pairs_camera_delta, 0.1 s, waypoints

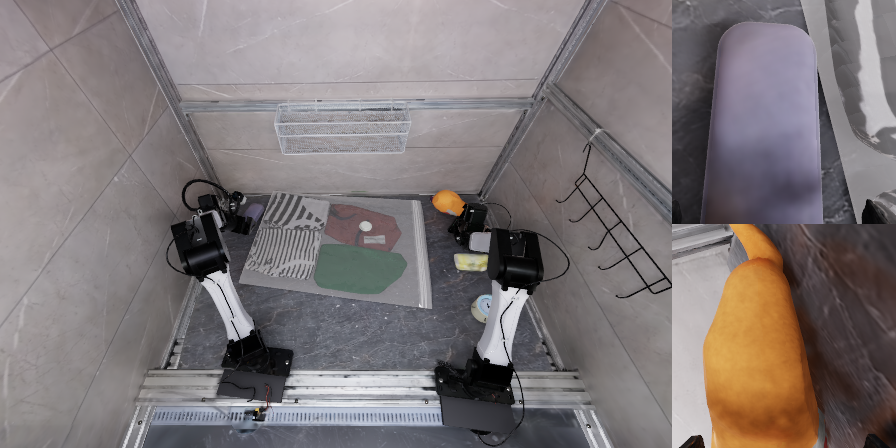R 503 -34 1084, 26 -38 89, -35 82 45, 77. L -367 -9 1085, 25 -3 97, 94 24 -24, 85. Camera 884, -1 -62 -78

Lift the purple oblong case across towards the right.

R: position x=-6 y=-12 z=-65 rotation rx=+0.9 ry=+0.0 rz=-0.5 grip=+1 | L: position x=+0 y=-1 z=+20 rotation rx=+0.9 ry=-0.6 rz=-0.4 grip=+1
